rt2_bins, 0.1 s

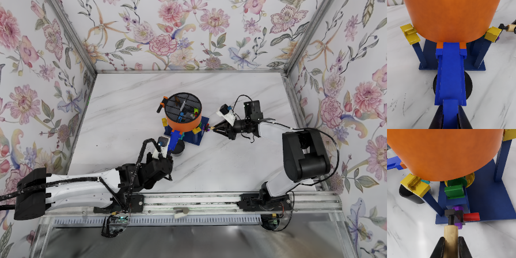R 302 -108 101, 18 86 -48, 91 -34 -25, 14. L 183 102 123, 81 -30 -51, -35 -94 0, 14. Camera -159 4 903, 50 -1 -87, -1 -100 0

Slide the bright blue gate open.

0 128 128 128 128 128 128 255 128 129 127 130 129 128 167
